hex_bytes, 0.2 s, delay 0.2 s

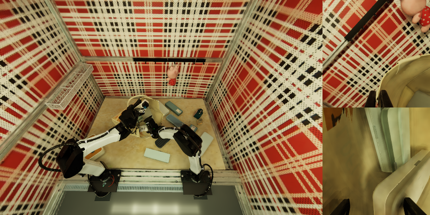R -112 815 500, -41 59 70, -16 -80 58, 62. L -145 557 519, 16 -7 98, 71 71 -6, 5. Camera 895, 1 77 64, 100 -1 0

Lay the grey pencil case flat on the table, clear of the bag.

7EE8388E376B7567F04CC7FC804800800800800FFF
